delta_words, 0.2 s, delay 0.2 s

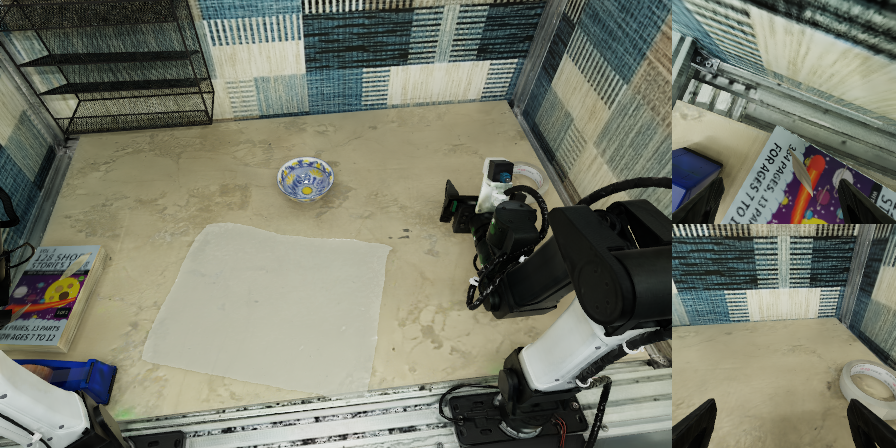R 250 594 532, 1 12 99, 100 2 -1, 92. L -560 619 301, -40 89 -20, -44 0 90, 81. Camera 718, -1 80 60, 100 1 0

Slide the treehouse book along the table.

R right 0 L left 8 up 4 away 7 ccw 2 tipleft 2 open 1
